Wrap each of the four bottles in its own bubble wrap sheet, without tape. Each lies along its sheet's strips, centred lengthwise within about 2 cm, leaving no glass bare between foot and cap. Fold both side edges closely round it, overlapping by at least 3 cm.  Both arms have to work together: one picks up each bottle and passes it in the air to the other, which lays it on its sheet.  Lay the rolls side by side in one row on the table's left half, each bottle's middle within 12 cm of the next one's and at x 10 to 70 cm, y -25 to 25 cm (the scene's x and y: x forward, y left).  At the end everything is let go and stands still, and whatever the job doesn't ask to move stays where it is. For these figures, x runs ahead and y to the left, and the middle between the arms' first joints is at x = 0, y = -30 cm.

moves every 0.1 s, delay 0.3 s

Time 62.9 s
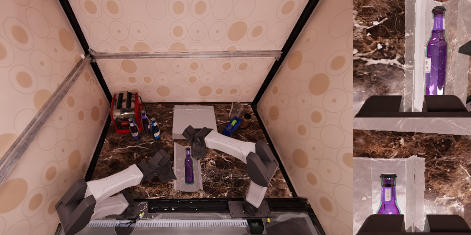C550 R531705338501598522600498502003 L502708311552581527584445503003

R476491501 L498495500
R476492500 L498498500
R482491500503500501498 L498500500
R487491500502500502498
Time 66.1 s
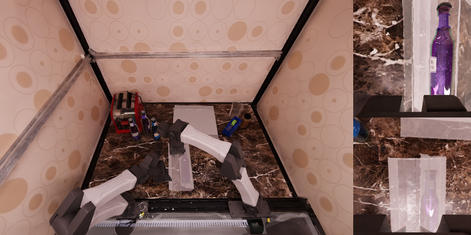C550 R503692337502598521600498503022 L495712311559576528578438504003

R498490503504500501500
R498490503504500501500
R498491503503500501500
R499493501
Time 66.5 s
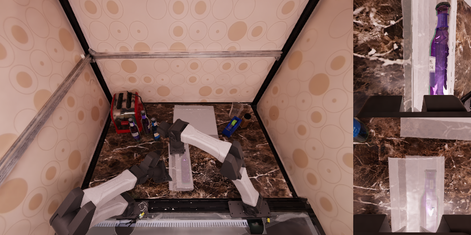C550 R504692337502598522600498503022 L496712311560575527578437503003

R499496500
R500498499
R499498498
R499498498
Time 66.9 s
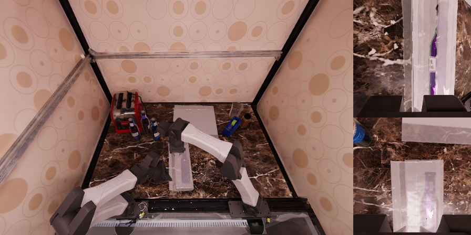C550 R503690338501597524600498502022 L496712311560576527578437503003

R499498498
hold
hold
hold
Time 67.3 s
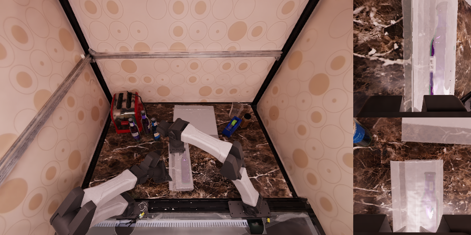C550 R503690337501597524600498503022 L496713311560576527578437503003

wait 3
R515501501500500500485
R530503501500500500485
R534503500
R525510502
R511520503500499500496
R502531499
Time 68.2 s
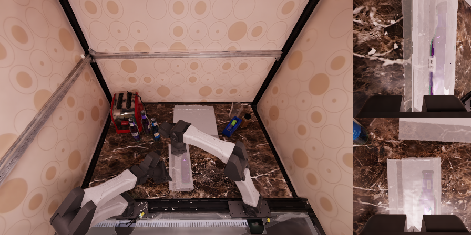C550 R507691336501597524600498502001 L496713311560576527578437503003

R498535497498498498500
R494533498498499498500
R492534496497499496500
R494537494496499495500
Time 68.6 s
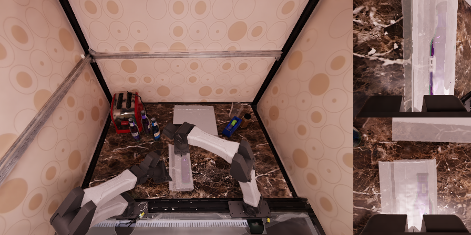C550 R508695338499596527600501501000 L496712311560575527578437503003

R495539495496499496500
R500535497497500497500
R507535496497500496500
R512535495496500495500
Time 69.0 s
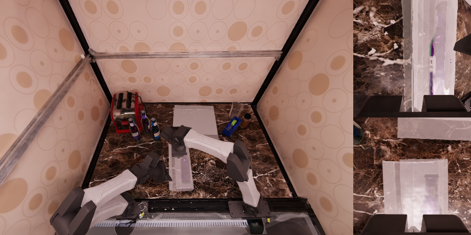C550 R504701338498596527600502503000 L496712311560575527578437503003

R515532495496500495500
R516527496496500495500
R517523496497500496500
R513517497497500497500
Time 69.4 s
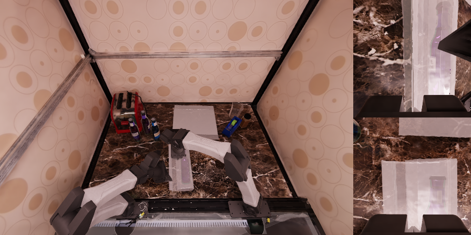C550 R504707338497596527600502503000 L496712311560575527578437503003

R512512497498500497500
R509508499
R509508499
R502503499
